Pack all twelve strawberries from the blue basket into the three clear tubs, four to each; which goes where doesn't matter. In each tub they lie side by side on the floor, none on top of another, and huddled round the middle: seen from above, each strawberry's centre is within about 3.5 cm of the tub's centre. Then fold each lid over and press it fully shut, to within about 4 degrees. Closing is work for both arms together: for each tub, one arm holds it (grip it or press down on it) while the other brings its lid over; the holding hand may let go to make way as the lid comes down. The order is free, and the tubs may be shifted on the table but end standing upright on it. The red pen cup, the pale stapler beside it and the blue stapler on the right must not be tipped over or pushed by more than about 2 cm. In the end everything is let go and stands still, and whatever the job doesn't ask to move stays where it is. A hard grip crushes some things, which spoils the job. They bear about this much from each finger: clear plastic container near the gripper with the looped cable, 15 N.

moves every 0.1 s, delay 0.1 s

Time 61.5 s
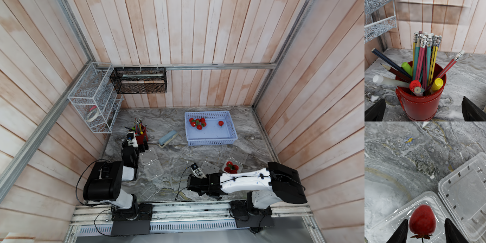C552 R526717314489590543586487550047 L430695374490518598599496511095

R506460558498509503500
R512474574496511501500
R510480577495509501500
R504483576495507502500
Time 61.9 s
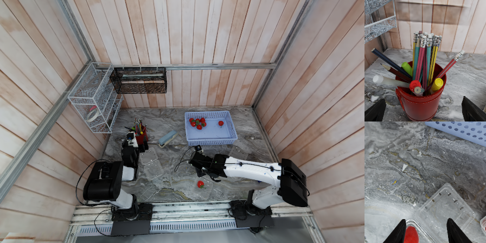C552 R528703334490589544594494535053 L430695374490518598599496511095

R501483576495507503500
R500484577495507504500
R501485578495508504500
R503496578495509504500
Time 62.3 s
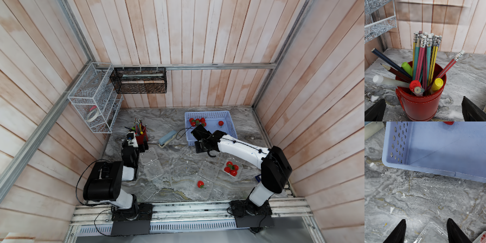C552 R529698362493591541598499520053 L430695374490518598599496511095

R504504577494510504500
R504518571494510504500
R504526567494510505500
R503528557494509504500
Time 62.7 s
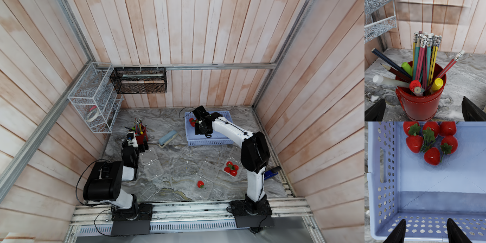C552 R530700389494592539600504506053 L430695374490518598599496511095

R501526551495508504500
R501520541496507504500
R501517532496507504500
R502512521497506503500
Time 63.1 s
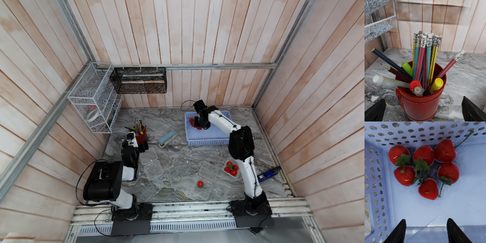C552 R531708407495593536600507498053 L430695374490518598599496511095

R502509513497504502500
R501506505497503501500
R500503503
R501503501
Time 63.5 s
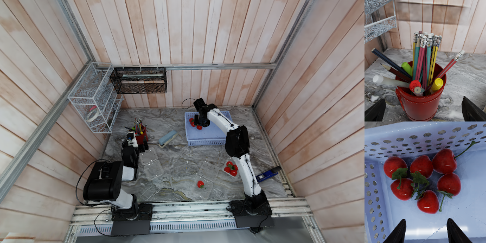C552 R531710411494594534599508494053 L430695374490518598599496511095

R501503501
R500503501
R500503502
R501503502
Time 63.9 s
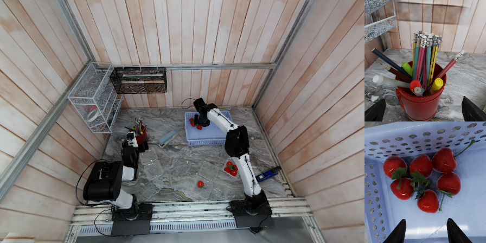C552 R531710411495594534599508493053 L430695374490518598599496511095

R501502501
hold
hold
hold
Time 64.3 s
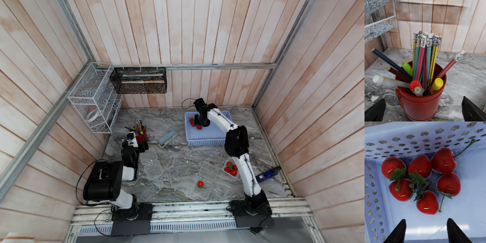C552 R531711411494594533599509492053 L430695374490518598599496511095

hold
R500507502
R500514504
R501526507
R502536509
R502535507
R501528506
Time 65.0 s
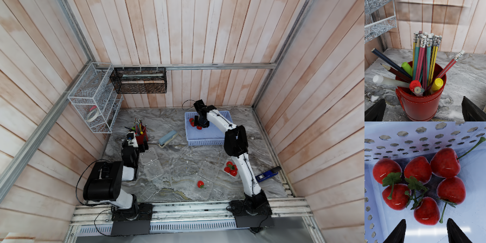C552 R531718413495594533599509491053 L430695374490518598599496511095

R500514505
R499505504
R499502502
R500502501
